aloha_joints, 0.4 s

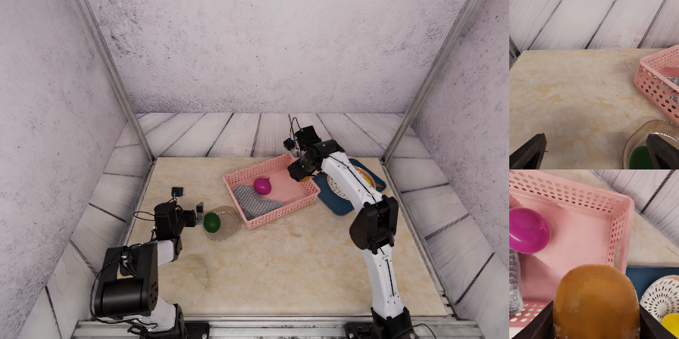R joints 23 132 133 -63 6 -17, 522 -107 177, 48 9 -87, 55 -81 22, 66. L joints 6 88 27 37 12 2, 404 317 114, 91 -10 -39, -9 -99 5, 95. Camera -130 72 907, 67 0 -74, 0 -100 0
[0.112, 1.533, 0.478, 0.644, 0.206, 0.026, 0.99, 0.404, 2.310, 2.324, -1.092, 0.097, -0.288, 0.70]

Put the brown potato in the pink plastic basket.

[0.112, 1.533, 0.478, 0.644, 0.206, 0.026, 0.99, 0.481, 2.507, 2.300, -0.961, 0.164, -0.048, 0.62]
